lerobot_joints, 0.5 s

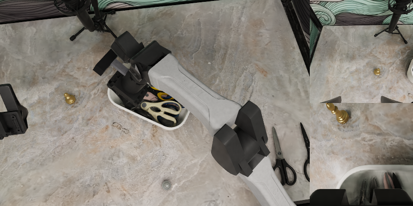R joints 35 147 134 -61 -26 -13, 384 48 26, -4 50 -86, 78 -52 -34, 9. L joints -1 72 70 -40 -1 0, 336 302 215, 74 1 -67, 0 -100 -1, 74. Camera 139 6 735, 33 -5 -94, -14 -99 0
{"right_j1.pos": 35.3, "right_j2.pos": 146.6, "right_j3.pos": 134.2, "right_j4.pos": -61.3, "right_j5.pos": -25.9, "right_j6.pos": -13.1, "right_grip.pos": 12, "left_j1.pos": -0.6, "left_j2.pos": 71.8, "left_j3.pos": 70.2, "left_j4.pos": -40.4, "left_j5.pos": -0.8, "left_j6.pos": 0.0, "left_grip.pos": 100}

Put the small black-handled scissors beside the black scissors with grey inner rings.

{"right_j1.pos": 35.2, "right_j2.pos": 146.4, "right_j3.pos": 133.4, "right_j4.pos": -60.9, "right_j5.pos": -26.0, "right_j6.pos": -13.6, "right_grip.pos": 0, "left_j1.pos": -0.6, "left_j2.pos": 71.8, "left_j3.pos": 70.2, "left_j4.pos": -40.4, "left_j5.pos": -0.8, "left_j6.pos": 0.0, "left_grip.pos": 100}
